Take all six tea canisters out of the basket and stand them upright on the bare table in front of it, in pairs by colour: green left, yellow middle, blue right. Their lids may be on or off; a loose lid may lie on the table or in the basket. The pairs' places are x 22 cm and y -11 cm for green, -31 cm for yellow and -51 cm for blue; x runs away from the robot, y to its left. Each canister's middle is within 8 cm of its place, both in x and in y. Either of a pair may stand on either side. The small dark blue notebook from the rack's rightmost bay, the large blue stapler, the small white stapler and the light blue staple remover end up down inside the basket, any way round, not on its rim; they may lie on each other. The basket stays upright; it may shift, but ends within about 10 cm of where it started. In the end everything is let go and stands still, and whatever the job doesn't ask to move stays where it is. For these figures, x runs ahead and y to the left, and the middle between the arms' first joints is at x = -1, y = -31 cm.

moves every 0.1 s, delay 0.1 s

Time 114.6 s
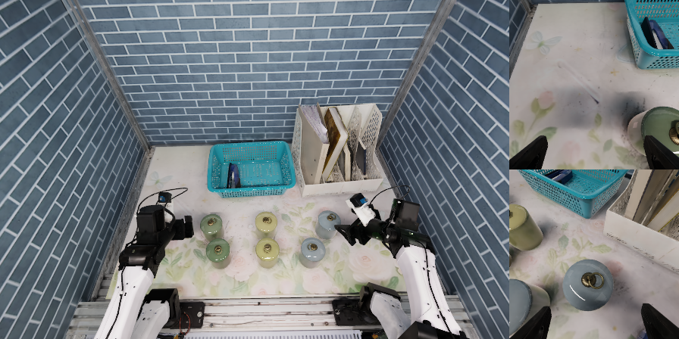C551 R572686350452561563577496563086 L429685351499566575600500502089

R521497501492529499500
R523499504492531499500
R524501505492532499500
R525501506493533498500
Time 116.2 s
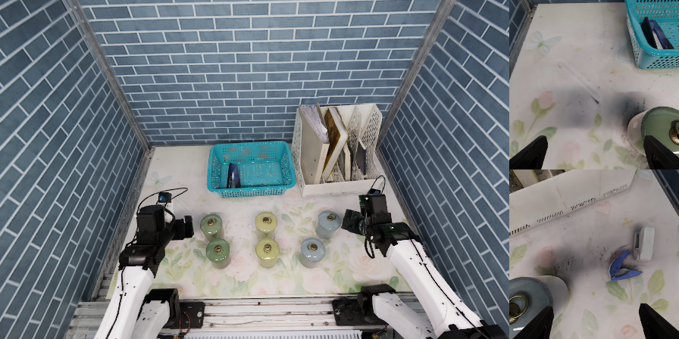C551 R587692350520581555595499468082 L429685351499566575600500502089

R522497507502534498500
R522498507501534499500
R522499506501534499500
R522499506501534499500
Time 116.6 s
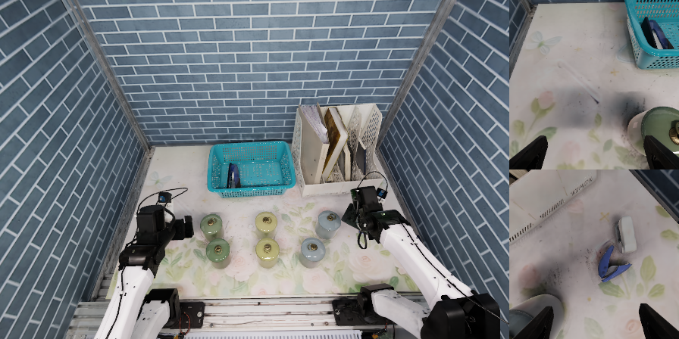C551 R591694351533583544582498443082 L429685351499566575600500502089

R522500505501534498500
R522500504501533498500
R524501503501533498500
R524501503501531498500
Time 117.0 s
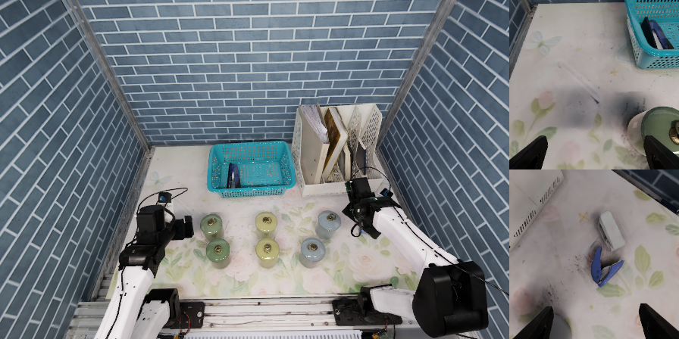C551 R593696353540586531563498423082 L429685351499566575600500502089

R522500502501528498500
R519499502501524497500
R518498501501520496500
R518499501501518496500
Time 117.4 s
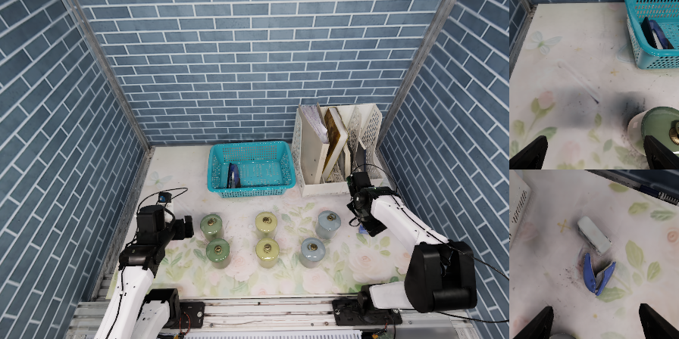C551 R598698354544588518540499408082 L429685351499566575600500502089

R518499501500516496500
R516498501500513495500
R514497501500511495500
R512497501500508495500
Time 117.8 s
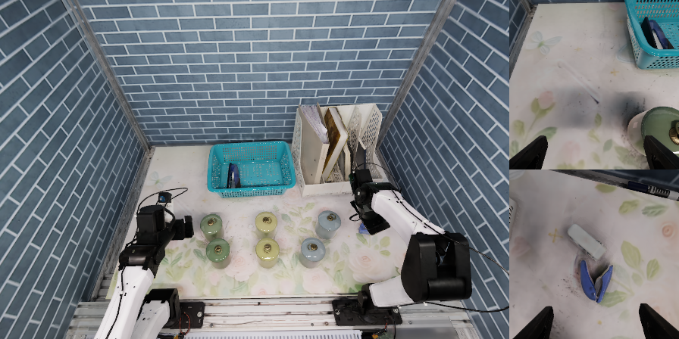C551 R600699355544589513528499404082 L429685351499566575600500502089

R511496500500506495500
R510496500500505494500
R509496500500504494500
R509496501499503494500
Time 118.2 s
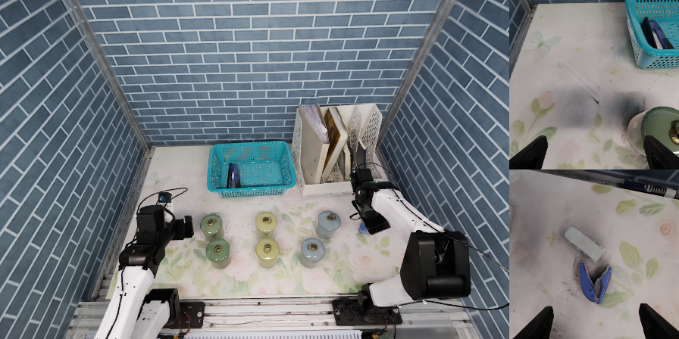C551 R601699355545589511525500403082 L429685351499566575600500502089

R509496501499503494500
R508497501499503495500
R506498499500502496500
R504498499
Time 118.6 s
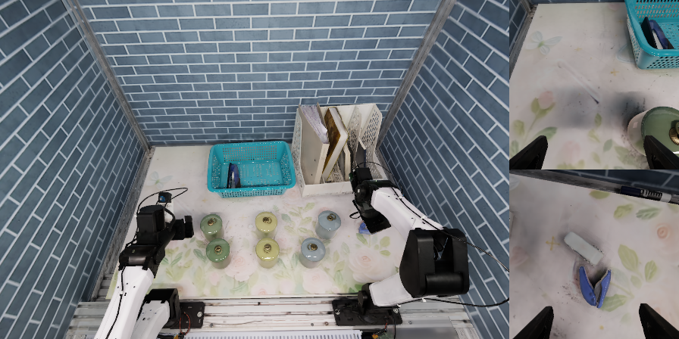C551 R602698355547587510523499403082 L429685351499566575600500502089

R502499499
hold
hold
hold
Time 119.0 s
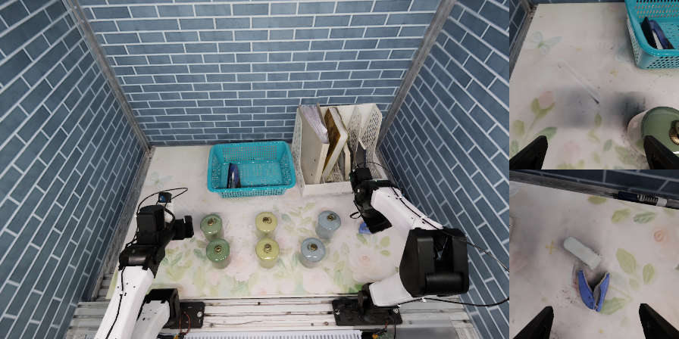C551 R603698355549586510522498402082 L429685351499566575600500502089

hold
R500503501
R501506502500501500500
R501514503500504500500
R502522505500507500500
R502532504500509500500
R502536503500510500500
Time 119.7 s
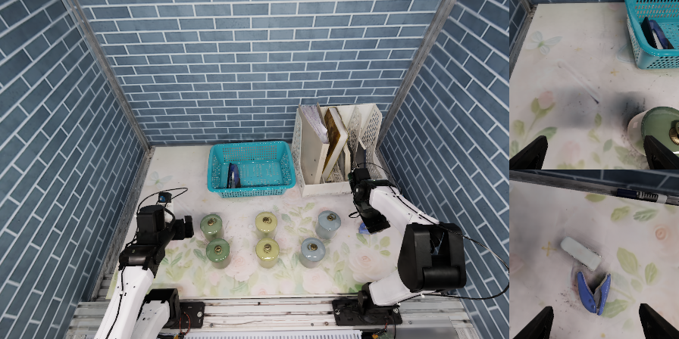C551 R604701356550586507518497402082 L429685351499566575600500502089

R501529501501509500500
R500525502502506500500
R500522502503504500500
R500521500
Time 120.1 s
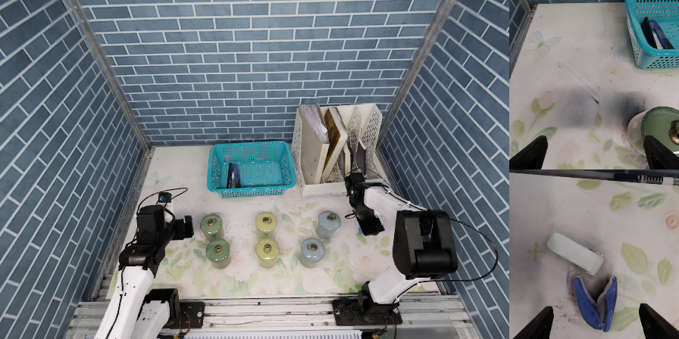C551 R604709357550586503511497401082 L429685351499566575600500502089

R500520500
R500518500
R500516500
R500516499
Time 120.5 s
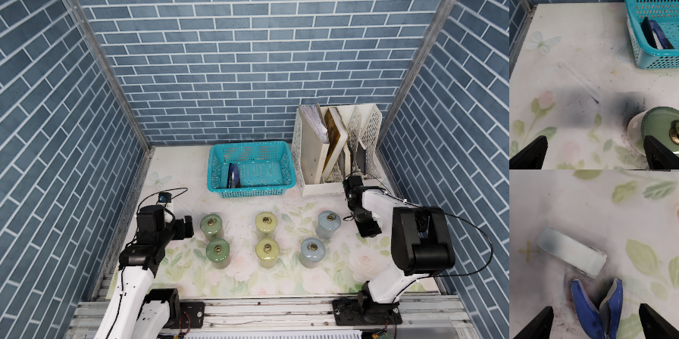C551 R604714357550586504509499400082 L429685351499566575600500502089

R500513499
R500513499
R500514498
R500512497
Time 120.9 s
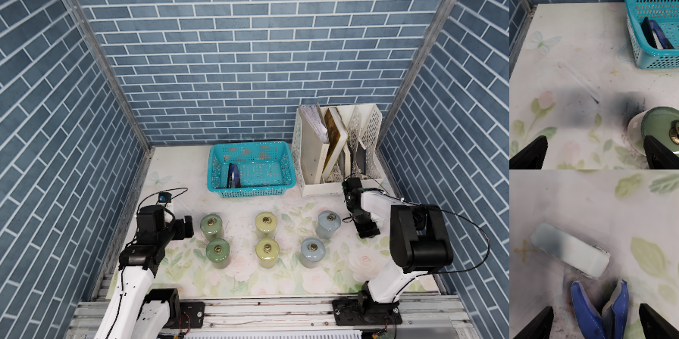C551 R604717358550586504509499400082 L429685351499566575600500502089

R500510497
R500507497
R500506497
R500506496
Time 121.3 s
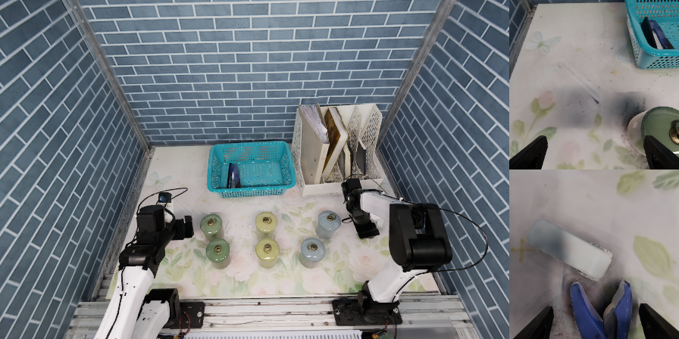C551 R604718358550586504509500400082 L429685351499566575600500502089

R500507496
R500506496498500500460
R500503498499500500460
R500501500500500500460
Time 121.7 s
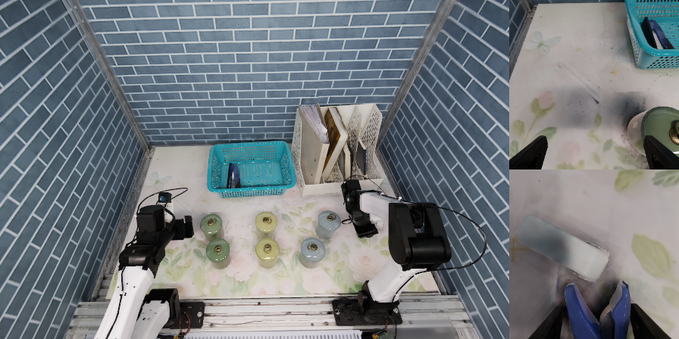C551 R604719357550586503509498400053 L429685351499566575600500502089

R500500500500500500464
R500500500500500500473
R499501500500500501477
R499501500500500501477
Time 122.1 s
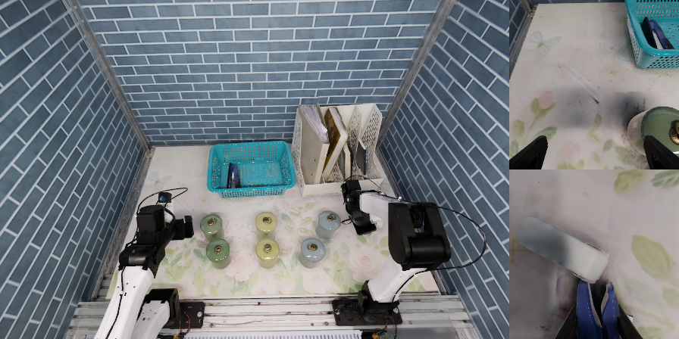C551 R604719357551586503509498400031 L429685351499566575600500502089

R499501500500500501477
R499496500
R499490500
R499479500
R500468500
R499448502
R499435503
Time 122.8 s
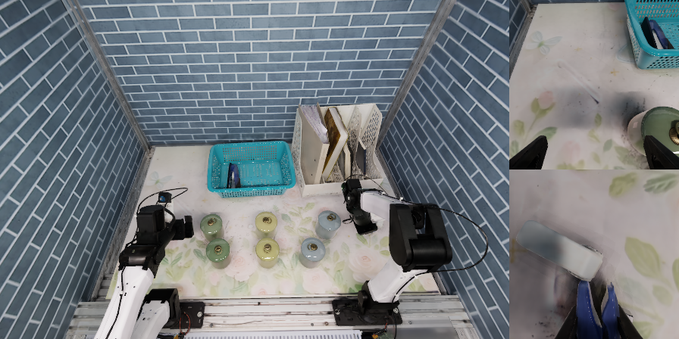C551 R604716356551586502509497400031 L429685351499566575600500502089

R489428494501496501490
R480429483498492501490
R467435473496488500490
R457439471496484500490
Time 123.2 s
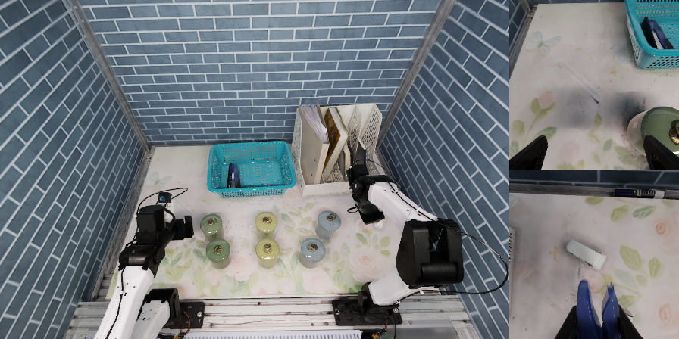C551 R601696357550586508513502401031 L429685351499566575600500502089

R449445475496482500490
R447448480496481500490
R451458488497483499490
R458467493497485499490
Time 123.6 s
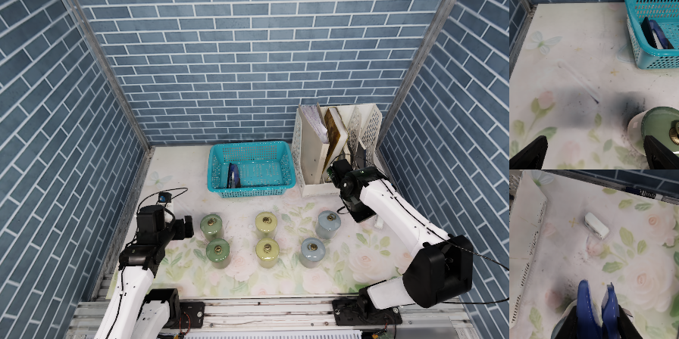C551 R583679353547587518535501406031 L429685351499566575600500502089

R464475497497487498490
R476482498497491498490
R474484502498490499490
R471484506499488499490
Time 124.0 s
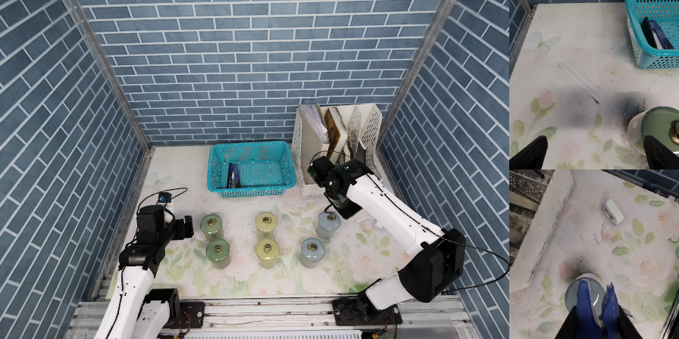C551 R572673354544587523547500412031 L429685351499566575600500502089

R462483511499485499490
R470486509500488499490
R472488511499487499490
R471490513499485498490
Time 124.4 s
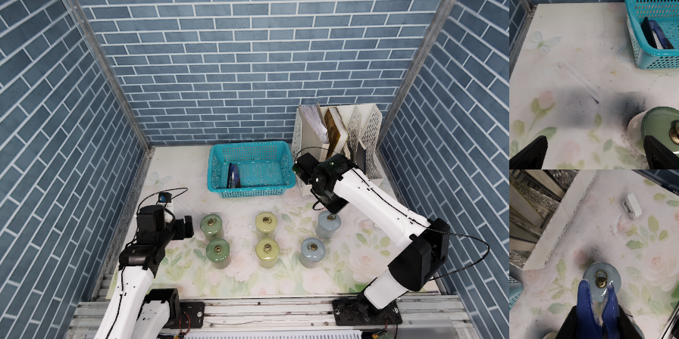C551 R560670358541587528557500418031 L429685351499566575600500502089

R463489518500482499490
R471492513500485499490
R472493516500485499490
R470494520501484500490
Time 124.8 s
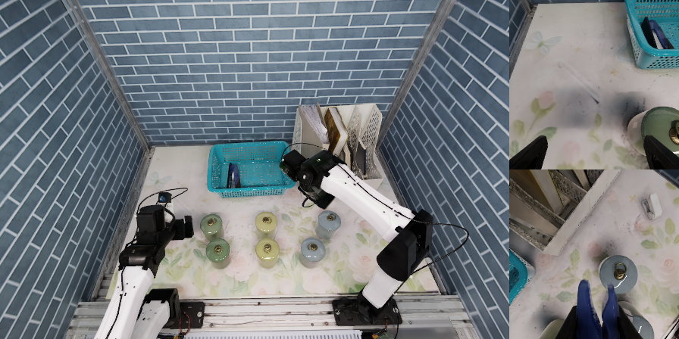C551 R551670362538587532568498426031 L429685351499566575600500502089

R461495526501481500490
R469496519501484500490
R469498521501484500490
R469499524501483501490
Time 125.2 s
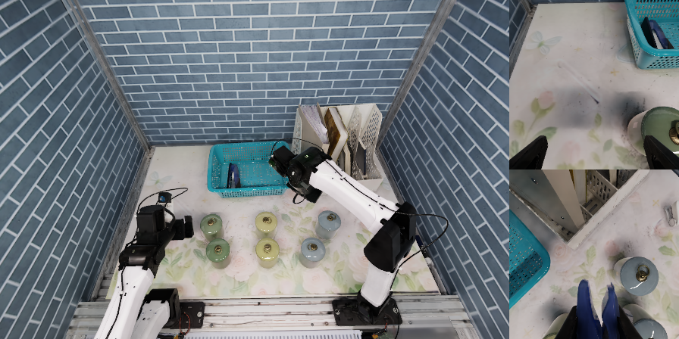C551 R543671368534587536576497435031 L429685351499566575600500502089

R462500530501481502490
R468500523501484502490
R469502524501483502490
R469504526501482502490
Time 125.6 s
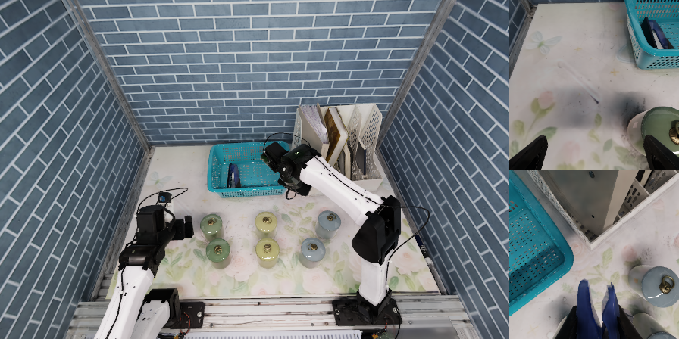C551 R535673376530587540585495447031 L429685351499566575600500502089

R464506533502481503490
R470504527502484503490
R472506528502484503490
R472506531502483503490
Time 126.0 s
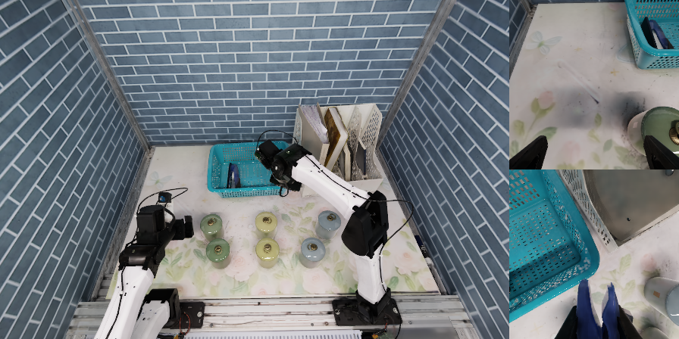C551 R528678383524587543591494460031 L429685351499566575600500502089

R469507535502483504490
R470512538502482503490
R471515538502482503490
R474510531503484503490
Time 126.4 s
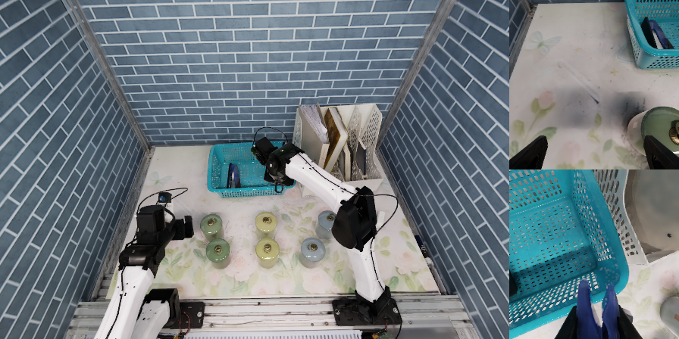C551 R522684392518588545596494472031 L429685351499566575600500502089

R475511533503484504490
R475512535503484505490
R477509533504486505490
R480514534503486504490
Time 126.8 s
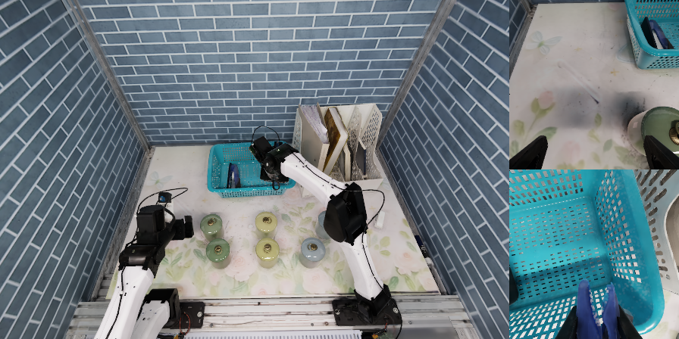C551 R518690399513588545598494483031 L429685351499566575600500502089

R480516535503485504490
R480512532504486505490
R482515533504486504490
R484516533504487504490
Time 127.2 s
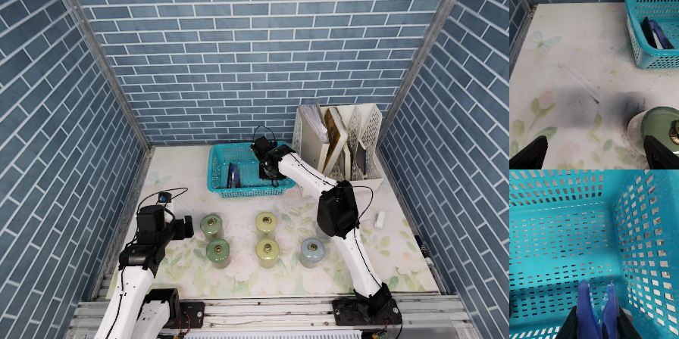C551 R515699407508589546600494493031 L429685351499566575600500502089

R483515534505487505490
R485517526504490505490
R487514517504492504490
R486510513505494505490
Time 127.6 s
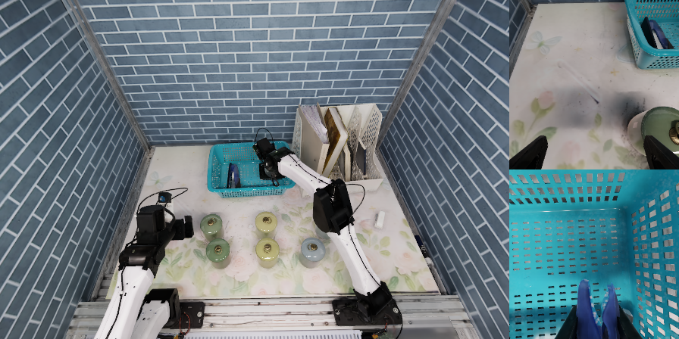C551 R515709415504589546600494502031 L429685351499566575600500502089

R488509510504495504490
R488509508503496504490
R488506508504496504490
R489507507503496504490
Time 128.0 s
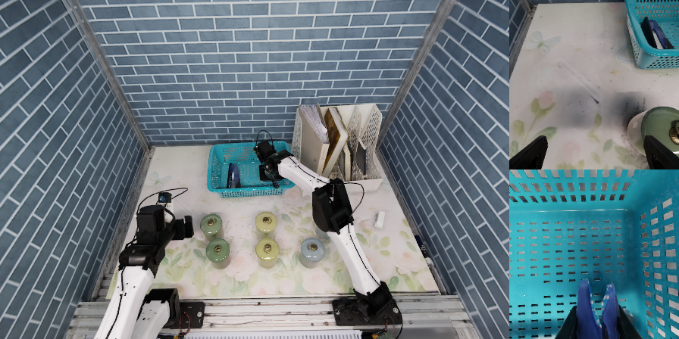C551 R514713416503588547600495503031 L429685351499566575600500502089

R491508505502496503490
R490505506503497503490
R490506506503497503490
R491506505502497503490
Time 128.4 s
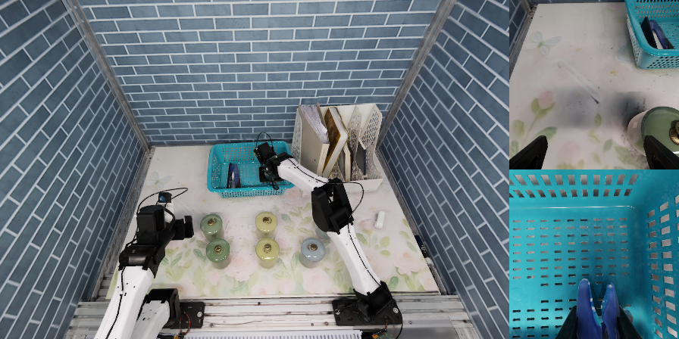C551 R514716417502588547600496504031 L429685351499566575600500502089

R492504505502497503490
R491502505502497503490
R491501505502497503490
R491500505502497503490
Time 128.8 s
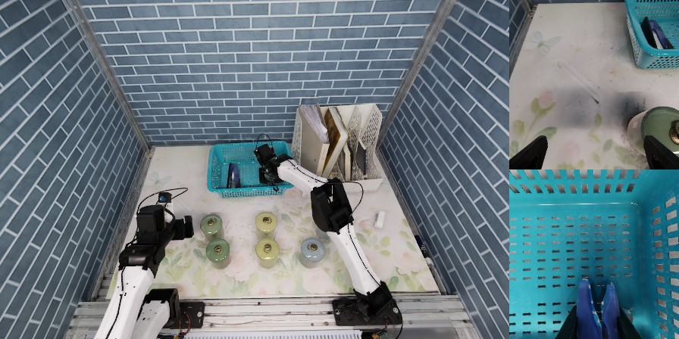C551 R514717417502588547600496504031 L429685351499566575600500502089

R491500505502497503490
R493500504502497502490
R495499503
R497499502
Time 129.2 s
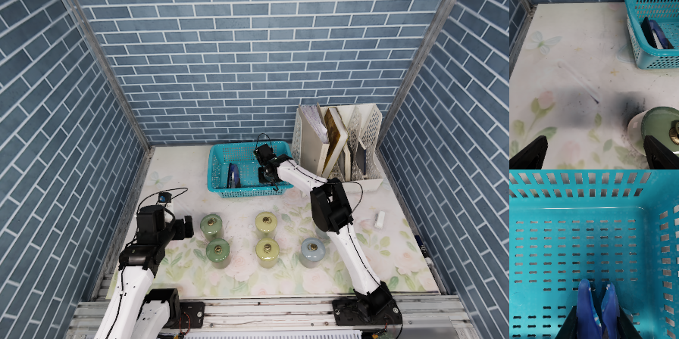C551 R512717418499587549600497506031 L429685351499566575600500502089

hold
hold
hold
hold
R500500499499501500534
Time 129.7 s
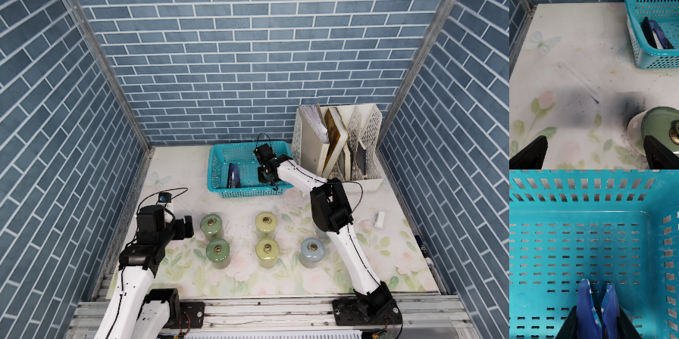C551 R512717418498587549600498507030 L429685351499566575600500502089

R500501499499501500534
R500500499500501500527
hold
R500497500
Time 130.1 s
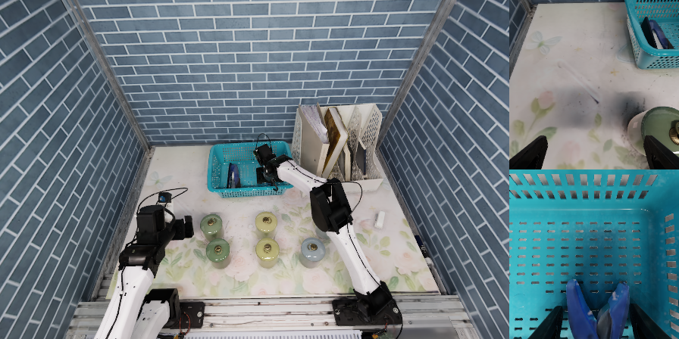C551 R512718418498587549600498507064 L429685351499566575600500502089

R500498500
R500493499
R500488498
R499477495
R496465493500499500500
R497452483501500501500
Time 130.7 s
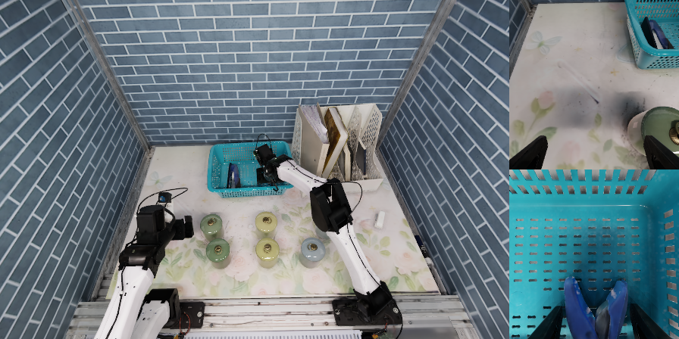C551 R512717417499588548600497507064 L429685351499566575600500502089

R498444473502502501500
R505438458502504501500
R510433451503506501500
R517435448503507501500
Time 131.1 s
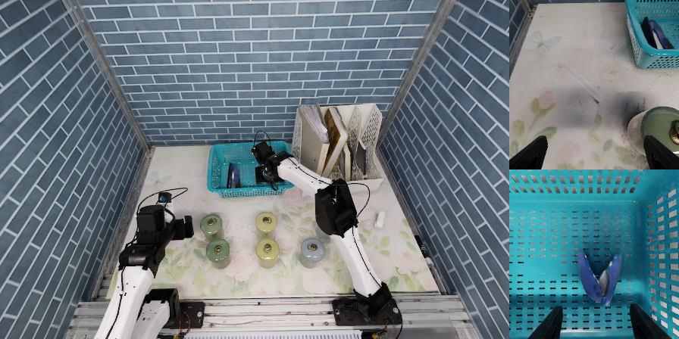C551 R511708411499588547600497507064 L429685351499566575600500502089

R523439448503509501500
R531446448502510500500
R537452447501511499500
R538461453501510499500
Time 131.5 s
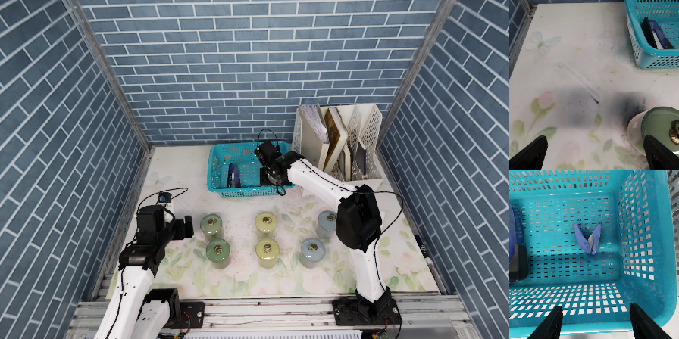C551 R516689393501588548600499500064 L429685351499566575600500502089

R538468459501509499500
R537474463501508499500
R527482474501506498500
R530484476501506499500
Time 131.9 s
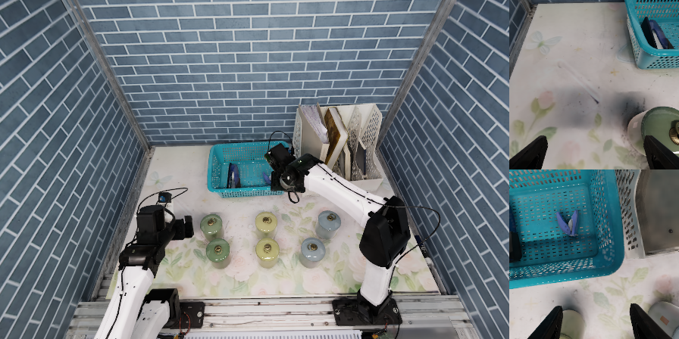C551 R526680381504588548600499493064 L429685351499566575600500502089

R534484475501507499500
R541484470501508499500
R534482477502507499500
R537484479502507499500
